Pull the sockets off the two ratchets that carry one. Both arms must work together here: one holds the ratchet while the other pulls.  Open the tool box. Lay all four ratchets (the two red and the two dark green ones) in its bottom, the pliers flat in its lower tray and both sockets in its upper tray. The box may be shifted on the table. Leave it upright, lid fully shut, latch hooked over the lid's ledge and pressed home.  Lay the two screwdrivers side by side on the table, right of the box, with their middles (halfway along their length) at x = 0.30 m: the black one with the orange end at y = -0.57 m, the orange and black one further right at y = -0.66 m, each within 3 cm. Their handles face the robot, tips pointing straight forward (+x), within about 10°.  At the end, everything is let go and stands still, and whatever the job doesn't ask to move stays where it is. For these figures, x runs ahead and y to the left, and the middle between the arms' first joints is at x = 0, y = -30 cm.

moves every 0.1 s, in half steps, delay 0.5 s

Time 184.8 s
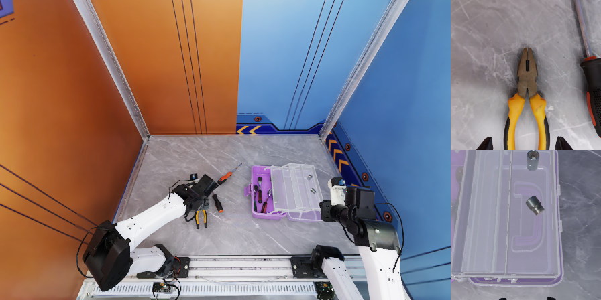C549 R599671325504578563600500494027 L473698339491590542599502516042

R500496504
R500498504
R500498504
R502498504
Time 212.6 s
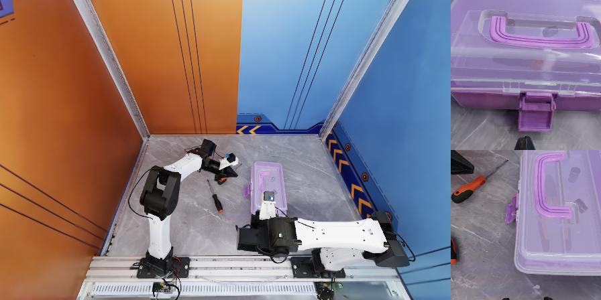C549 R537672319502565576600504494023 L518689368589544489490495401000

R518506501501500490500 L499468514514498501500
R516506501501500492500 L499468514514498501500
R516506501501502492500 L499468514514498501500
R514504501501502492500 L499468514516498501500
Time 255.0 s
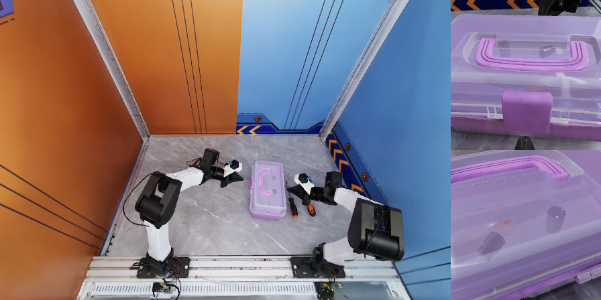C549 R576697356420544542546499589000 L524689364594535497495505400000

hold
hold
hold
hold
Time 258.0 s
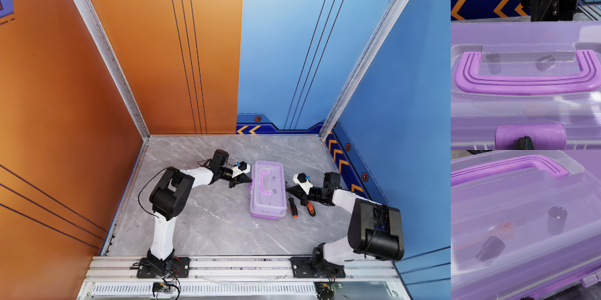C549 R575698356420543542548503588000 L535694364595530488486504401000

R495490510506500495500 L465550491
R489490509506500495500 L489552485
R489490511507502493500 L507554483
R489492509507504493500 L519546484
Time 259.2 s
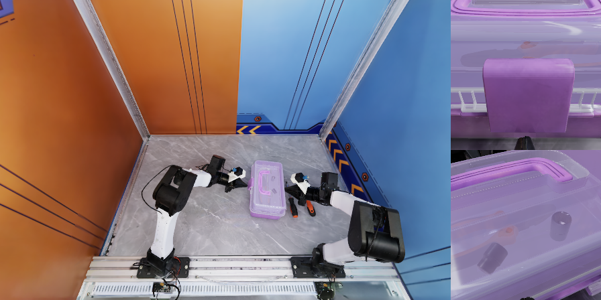C549 R572698357421544543549503587000 L531706364594532488487502401000

R476490502506496498500 L555496490506500498500
R480490500506496498500 L551486492508500497500
R480490500508494499500 L549486492512502495500
R480490500508494499500 L549486492514502495500
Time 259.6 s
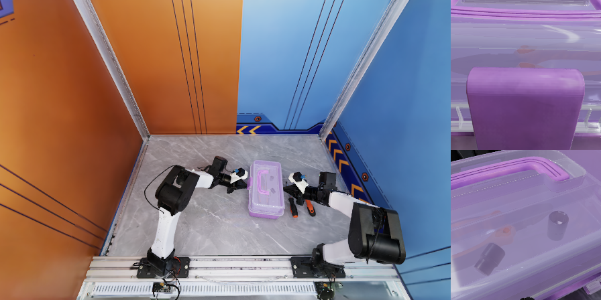C549 R571698358422545544550503586000 L533708363594533488488499401000

R478490498508492499500 L549486492514504495500
R496490496508492499500 L533484495514504495500
R515490493506492498500 L514482495514504495500
R531488490506492498500 L496480498514504495500
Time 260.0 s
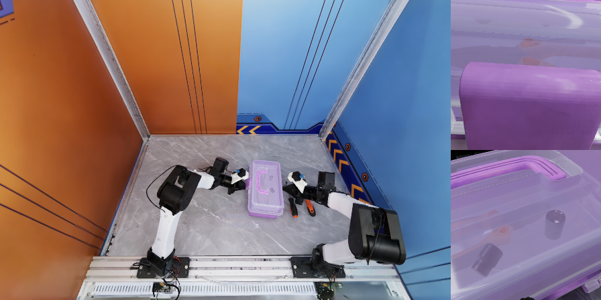C549 R571698358423545545552503586000 L533710363593534489490495401000

R543484493506494498500 L478478498514504497500
R546480502508496497500 L460474501512504497500
R536478503508494497500 L448470500508502497500
R526480500508494497500 L446466500506500498500
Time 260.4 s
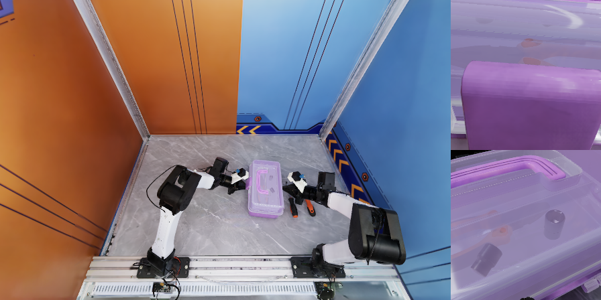C549 R571698358423545545552502585000 L534710364593534489490495401000

R522482502508494497500 L453470490
R518484501506496496500 L465476483
R513484507506496498500 L472484480
R507484507506496498500 L475486482
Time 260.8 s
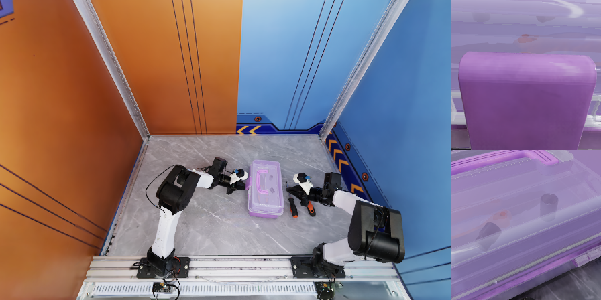C549 R577698356422545544551503586000 L531709364593534489489499401000

R505486508508498499500 L477484482
R505484510508498497500 L477482484
R507484513508498497500 L479480486
R507486513508500497500 L479480486
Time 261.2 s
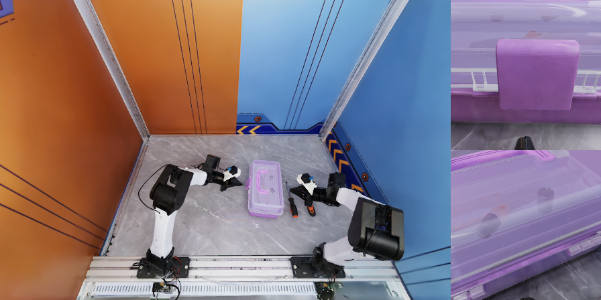C549 R580698355422545543549503587000 L524706366594534491490501401000

R507484513506500496500 L485482485
R507486513506500496500 L491480485
R507486513506500496500 L495480486
R507484513508500497500 L497480486
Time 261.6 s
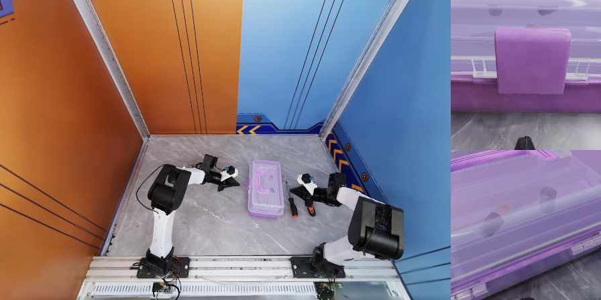C549 R579698355421545542548503587000 L521706366593534490489500401000

R507486513506500496500 L497480488
R507486513506500496500 L497480488
R507484513508500497500 L497480488
R507484513508500497500 L497480490
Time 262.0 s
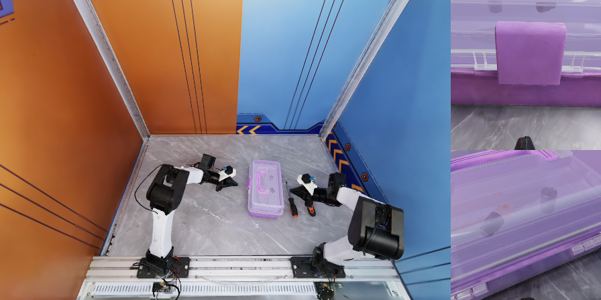C549 R579698355421545542548503588000 L519706366593534490489500401000

R507486513506500496500 L497480490
R507486513506500496500 L497480490
R507486513506500496500 L497480490
R507486513506500496500 L499480490
R507484513508500497500 L497484490
R507486511506500496500 L499494490
R505490506 L497502490
R504492504 L497504492
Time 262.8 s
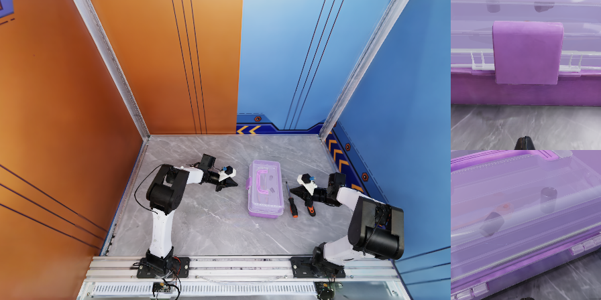C549 R579698355421545542548503588000 L519706366593534489489500401000

R504492504 L498502494
R504492504 L498502494
R504492504 L498502494
R504492504 L498502494
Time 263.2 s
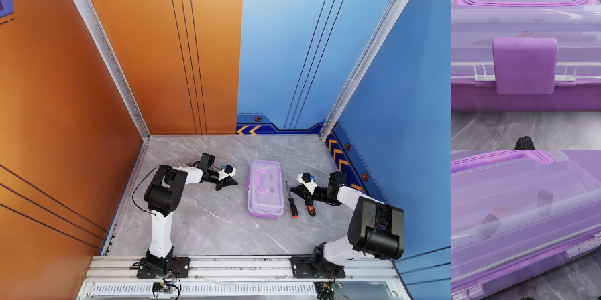C549 R580697356421545542548502588000 L519703365594533490488502401000

R504492504 L498502494
R504494504 L498502494
R504494504 L498500496
R502496502
R502496502
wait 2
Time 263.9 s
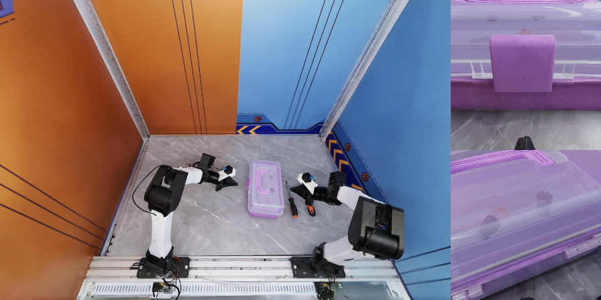C549 R580697356421544543548501588000 L519704365594534489488501401000

hold
L500470502
L500440504
L520416504
L542402505
L560418501
L573442496
L572474498496496504500
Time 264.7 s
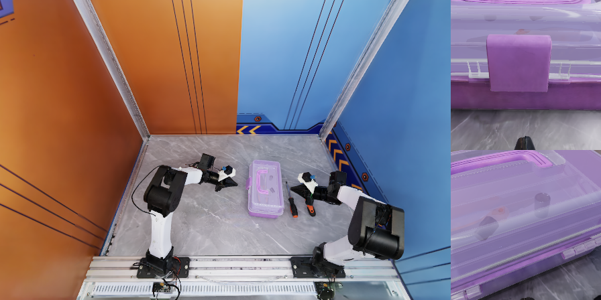C549 R580696356421544543548501588000 L518703364593534489488500401000

L567490509498492504500
L553500518502490502500
L544508526506490502500
L534518529506490502500
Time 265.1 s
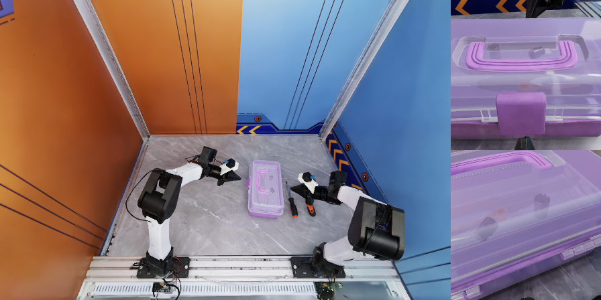C549 R580696356421544543548500588000 L523688364594532488487503401000

L526528528506490504500
L520536526504492504500
L516542523504492504500
L514546521502492504500
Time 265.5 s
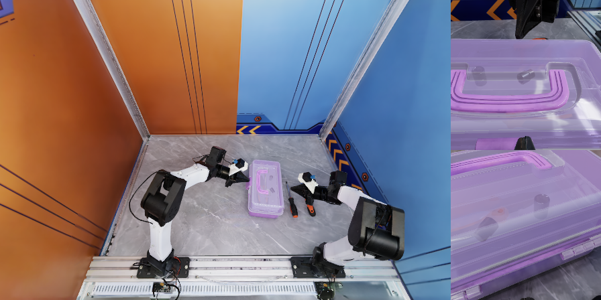C549 R580696356421544543548500588000 L531686360594531486485499401000

L513552519502494504500
L509556515500494506500
L507558515500494506500
L507556513502494506500
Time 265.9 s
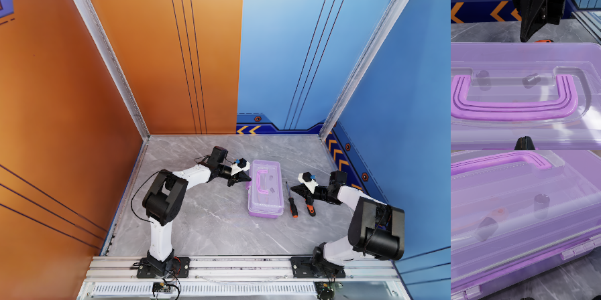C549 R580696356421544543548500588000 L533686361594531487486501401000

L507554515502494504500
L505552514502494504500
L505554514502494506500
L505546512502494506500
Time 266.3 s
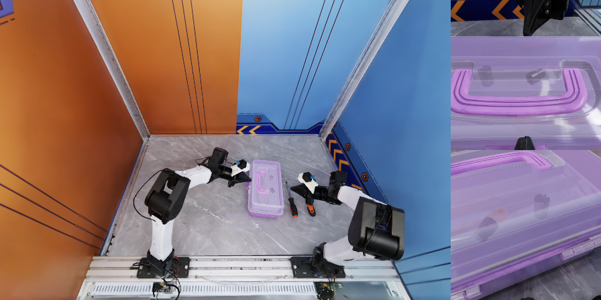C549 R580696356421544543548500588000 L534690362594531488487501401000

L507538513502494504500
L501522514502494504500
L495508516502494504500
L483500515500494506500
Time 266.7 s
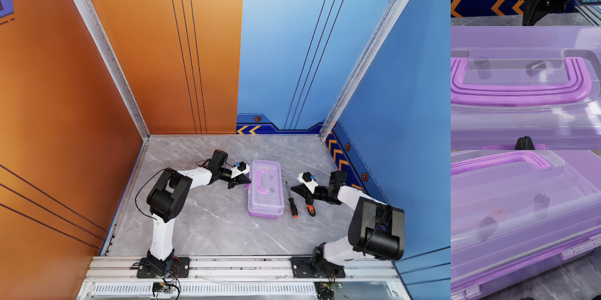C549 R580696356421544543548500588000 L534693362594531488487501401000

L471492516500494506500
L456496519502496504500
L448500518506498502500
L453518512
